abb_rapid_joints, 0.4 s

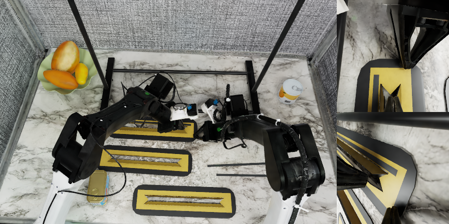R joints 9 114 60 -15 -43 8, 369 -131 15, 15 71 -69, 23 -70 -67, 0. L joints -34 138 109 -38 33 51, 395 -74 31, -4 -62 -78, -100 4 2, 0. Camera -42 -30 893, 50 0 -87, 1 -100 0
T_ROB_R: MoveAbsJ [9.3,113.9,60.1,-14.6,-43.4,8.2], vmax, fine, tool0;
T_ROB_R: g_MoveTo 0.0;
T_ROB_L: MoveAbsJ [-34.0,138.0,108.6,-38.3,33.1,50.6], vmax, fine, tool0;
T_ROB_L: g_MoveTo 0.0;

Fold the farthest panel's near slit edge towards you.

T_ROB_R: MoveAbsJ [9.8,116.4,59.6,-15.9,-39.4,8.3], vmax, fine, tool0;
T_ROB_L: MoveAbsJ [-33.9,138.6,107.6,-36.1,33.0,50.1], vmax, fine, tool0;
